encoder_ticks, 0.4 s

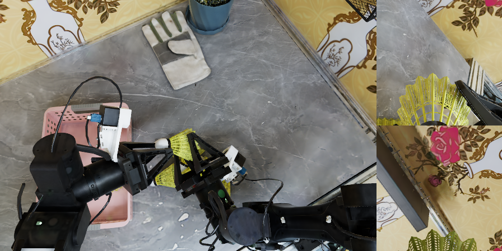R joints 62 97 26 78 63 112, 289 -72 192, 100 -1 8, 7 48 -88, 63. L joints -29 93 63 -4 55 -22, 297 -23 221, 2 -95 -32, -63 -26 73, 39. Camera 159 -3 745, 28 -16 -95, -49 -87 0
2752,3156,2349,2937,2766,3325,63,1714,3107,2766,2006,2668,1799,39

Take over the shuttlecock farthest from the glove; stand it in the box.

2752,3155,2347,2938,2761,3325,58,1715,3122,2777,2018,2659,1793,21
